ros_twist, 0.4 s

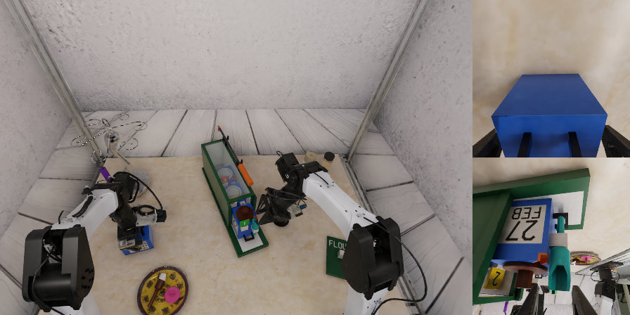R 345 -103 154, -5 57 -82, -99 -15 -4, 33. L 342 311 60, 2 -5 -100, -97 -24 -1, 94. Camera -75 5 863, 69 -4 -72, -4 -100 2

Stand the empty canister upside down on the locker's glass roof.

right_twist: {linear: {x: 0.000, y: 0.000, z: 0.000}, angular: {x: 0.00, y: 0.00, z: 0.00}}
right_gripper: {position: 0.033}
left_twist: {linear: {x: 0.015, y: -0.076, z: -0.021}, angular: {x: 0.50, y: 0.21, z: -0.10}}
left_gripper: {position: 0.094}
